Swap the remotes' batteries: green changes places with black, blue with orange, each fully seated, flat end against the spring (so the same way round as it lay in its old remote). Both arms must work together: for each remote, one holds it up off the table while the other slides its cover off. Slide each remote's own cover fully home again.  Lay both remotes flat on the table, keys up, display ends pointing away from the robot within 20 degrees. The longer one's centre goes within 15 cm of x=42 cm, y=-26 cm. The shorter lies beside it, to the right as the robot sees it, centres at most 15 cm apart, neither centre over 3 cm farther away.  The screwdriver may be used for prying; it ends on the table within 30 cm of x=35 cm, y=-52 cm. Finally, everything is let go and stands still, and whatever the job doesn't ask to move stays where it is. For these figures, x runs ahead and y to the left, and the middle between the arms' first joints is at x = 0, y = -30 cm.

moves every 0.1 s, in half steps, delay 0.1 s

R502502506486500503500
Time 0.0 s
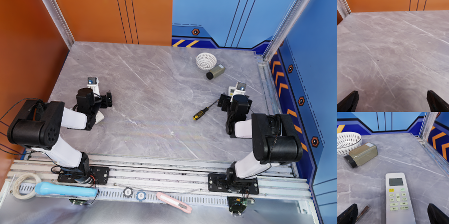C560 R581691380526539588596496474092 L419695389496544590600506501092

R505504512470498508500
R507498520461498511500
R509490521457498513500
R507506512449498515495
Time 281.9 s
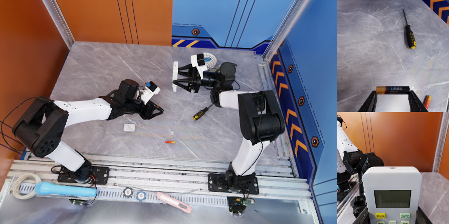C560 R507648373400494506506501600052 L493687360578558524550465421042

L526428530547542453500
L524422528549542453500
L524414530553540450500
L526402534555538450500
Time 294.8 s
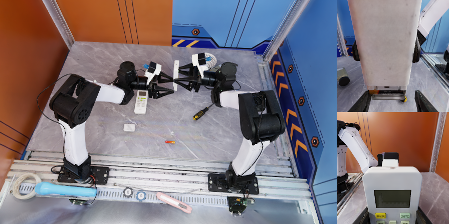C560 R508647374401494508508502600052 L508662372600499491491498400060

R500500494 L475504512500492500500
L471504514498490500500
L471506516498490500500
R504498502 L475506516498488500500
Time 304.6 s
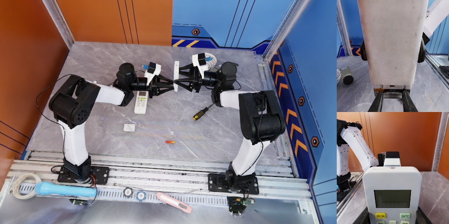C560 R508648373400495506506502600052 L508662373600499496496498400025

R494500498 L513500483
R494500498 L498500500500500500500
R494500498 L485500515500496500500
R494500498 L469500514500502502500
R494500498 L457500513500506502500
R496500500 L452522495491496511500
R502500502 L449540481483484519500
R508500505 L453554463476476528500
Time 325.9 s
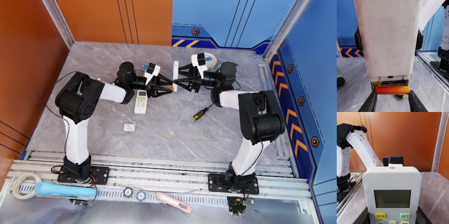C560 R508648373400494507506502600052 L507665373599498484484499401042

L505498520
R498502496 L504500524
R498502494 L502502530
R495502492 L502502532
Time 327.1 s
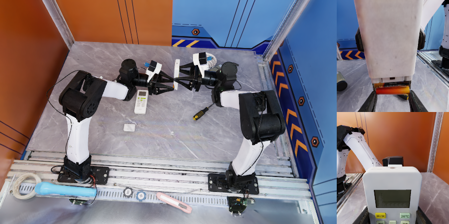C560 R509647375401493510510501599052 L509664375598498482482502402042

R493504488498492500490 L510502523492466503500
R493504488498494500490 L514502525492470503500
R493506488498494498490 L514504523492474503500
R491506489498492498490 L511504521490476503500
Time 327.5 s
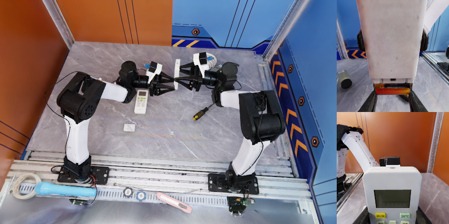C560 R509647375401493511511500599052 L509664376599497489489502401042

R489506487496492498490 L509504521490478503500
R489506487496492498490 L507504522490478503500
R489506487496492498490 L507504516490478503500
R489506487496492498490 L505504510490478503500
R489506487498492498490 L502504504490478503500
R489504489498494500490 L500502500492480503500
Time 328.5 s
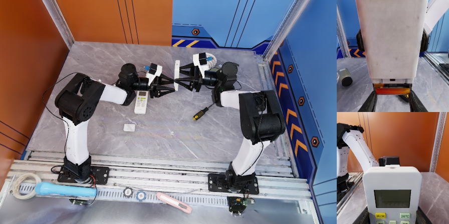C560 R509647374400494508508501600052 L509664374600498493493501400042

R492502497 L503500510494484502500
R492502497 L503500510494486502500
R492502497 L503502510494486502500
R492502497 L503502510494486502500
R492502497 L503500510494486502500
R492502497 L503500508494488502500
R492502497 L502502506496492500500
R492502497 L502502506496494500518
R492502497 L502502504496496500518
R492504499 L502502504496496500511
R496504506 L504502502
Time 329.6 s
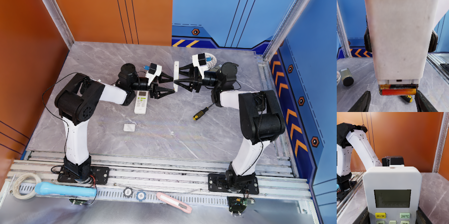C560 R508647373400494505505501600052 L509664374600498493493501400060

R496504506 L504502502
R496504506 L504502502
R496504506 L504502502
R496504506 L504502502
R496504506 L504502502
R496504506 L504502502
R496504506 L504502502
R496504506 L504502502
R496504506 L492502499
R496504506 L484500497494498502500
R497504508 L482500495494498502500
R499504508 L478500494494496502500
R501502510 L478498494494496502500
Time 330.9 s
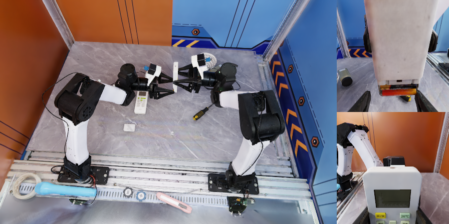C560 R507647372400494504504501600052 L508665374600498492492501400060

R505502512498506500490 L474494494494496502500
R509502515500506500490 L475486492
R513502515500508500490 L477482492
R511502513500506500490 L481482493
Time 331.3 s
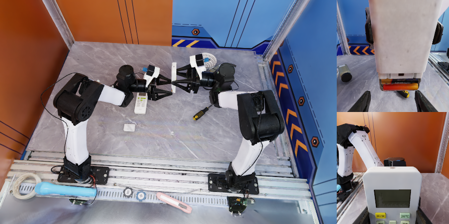C560 R506647371400494504504502600052 L506666373600499493493499400060

R509502511 L485484493
R509502507 L485486493
R506502506 L489486493498500500495
L491486493498500500495
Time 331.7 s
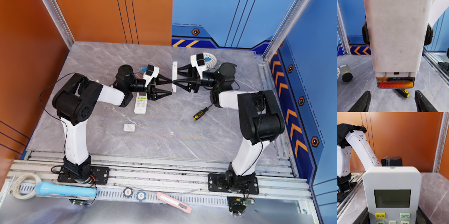C560 R507647373400494506506502600052 L506666373600499493493499400059

L495486492498500500494
L500490494496500500494
L500490494498500500494
L498488494498500500494
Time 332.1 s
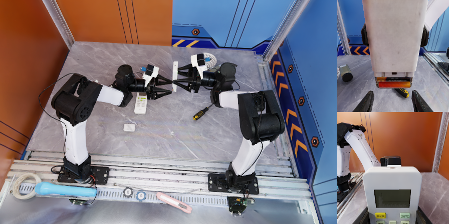C560 R507648373400494506506502600052 L506665373600499494494499400050

L498488494498500500494
L498488494498500500494
L498488494498500500494
L498490494498500498494
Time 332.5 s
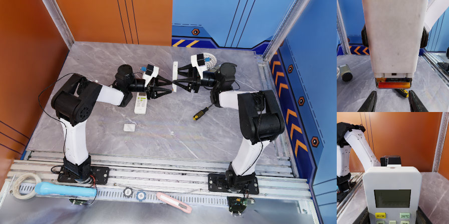C560 R507648373400494506506502600052 L506665373600499494494499400042

L498496496498500500494
L500502498498500500494
L500500500498500500494
L500500500500500500494
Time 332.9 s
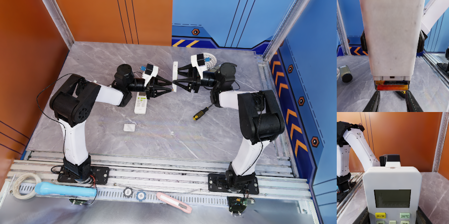C560 R507648373400494506506502600052 L505664373600499494494498400033

L500500500500500500494
L500500500500500500495
hold
hold
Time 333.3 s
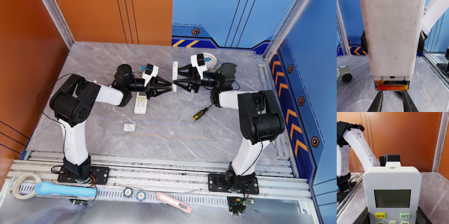C560 R507648373400494506506502600052 L505664373600499494494498400026

hold
L502500500500498500500
L506500502
L508500501500496500500
L508498503
L514498497
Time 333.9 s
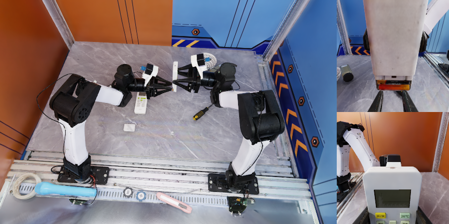C560 R507648373400494506506502600052 L505664373600499496496498400025

L518498493
L516498493
L515498491
L517498489
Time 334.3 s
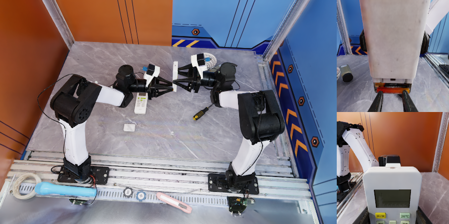C560 R507648373400494506506502600052 L507664373600499496496497400025

L521498487
L521498485
L517496483
R496498500 L515496483
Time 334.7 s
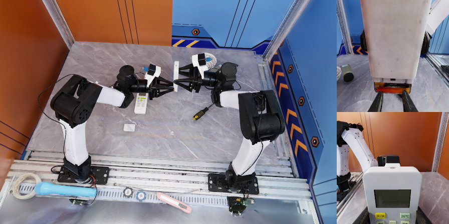C560 R508648373400494506506502600052 L508664373600499498498497400025

R496498500 L515496483502506498500
R496498500 L515496483502506498500
R496498498 L515496483502506498500
R496498500 L515496485502506498500
R496498500 L515496485504506498500
R496498500 L513496485504506498500
R496498500 L513496485504506498500
R496498500 L513496485504506498500
R496498500 L500496494504506498500
R496498500 L486498503504504500500
R496498500 L474498504504508500500
R496498500 L464498504504512500500
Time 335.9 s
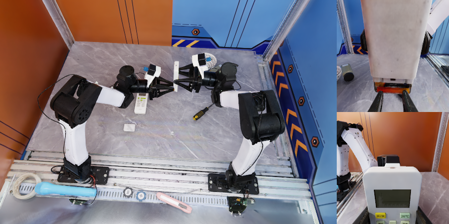C560 R508648373400494506506502600052 L508664373600499498497497400025

L444514498495500508500
R502500504 L425530495485488517500
R506502504 L436530496487486517500
R506502502 L438534500485480521504
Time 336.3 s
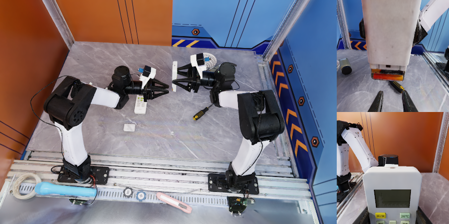C560 R507647373400494506505502600052 L501666370600503498498492400025

R506502502 L438548500480476525500
R504502500 L428562497470468532507
R504502500 L426558497470466534505
R504502500 L430558497468466536508
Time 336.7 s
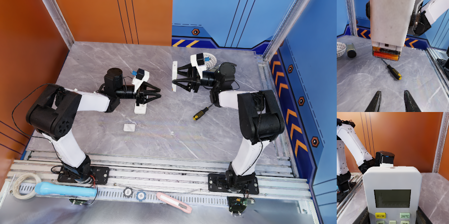C560 R507647373400494506506502600052 L493669367599514508510484402032

L431560495467466538506
L431564493465464540511
L431566489463464541509
L431566487461464541511
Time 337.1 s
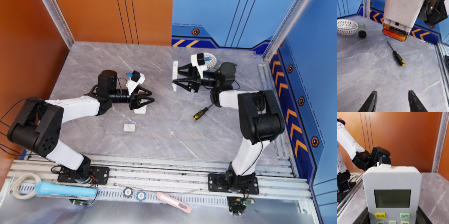C560 R507647373400494506506502600052 L484673364592533521530473409046

L429566487461464541507
L429566485461464543507
L431564483459464541500
L437560482459464541506
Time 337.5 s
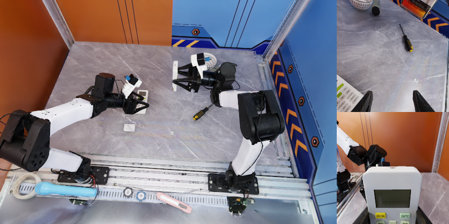C560 R507647373400494506506502600052 L477678362582550527547468418055

L443554482461462539500
L447544486463462539505
L455534485464462536500
L457528489466462536505
